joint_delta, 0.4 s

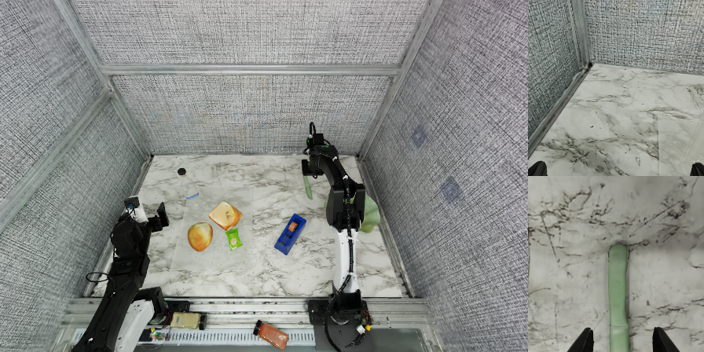R joints 4 136 124 -54 1 2, 559 -269 82, 40 1 -92, 3 -100 0, 39. L joints 9 40 17 11 -3 0, 296 362 191, 95 20 -22, 21 -98 0, 93. Camera -125 -50 885, 64 0 -77, 0 -100 0

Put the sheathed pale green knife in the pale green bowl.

R504516509479496494501 L500505500500501499501
